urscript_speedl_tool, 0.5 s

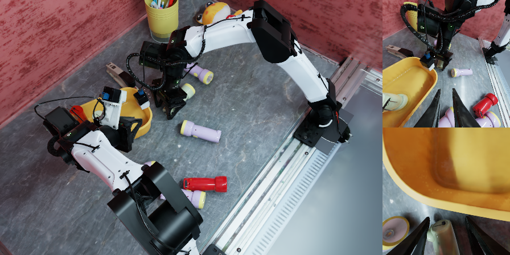R -83 844 564, -23 92 -31, -60 12 79, 59. L -142 692 427, 50 48 72, 87 -25 -43, 18. Camera 862, 0 86 51, 100 0 0

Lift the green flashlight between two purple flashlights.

speedl(in_tool([-0.054, 0.020, -0.089, -0.10, 0.09, -0.54]), a=5) # right
rq_move(84) # right
speedl(in_tool([0.000, 0.000, 0.000, 0.00, 0.00, 0.00]), a=5) # left
rq_move(207) # left
